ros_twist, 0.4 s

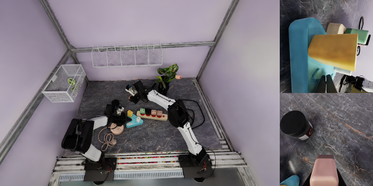R 450 105 94, 31 57 -76, 80 -59 -11, 26. L 281 120 52, 19 -79 -58, 14 -57 81, 0. Camera -111 26 876, 62 1 -78, -3 -100 -3

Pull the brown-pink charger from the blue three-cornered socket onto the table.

right_twist: {linear: {x: 0.037, y: 0.005, z: -0.033}, angular: {x: 0.18, y: -0.24, z: 0.08}}
right_gripper: {position: 0.000}
left_twist: {linear: {x: 0.000, y: 0.000, z: 0.000}, angular: {x: 0.00, y: 0.00, z: 0.00}}
left_gripper: {position: 0.000}
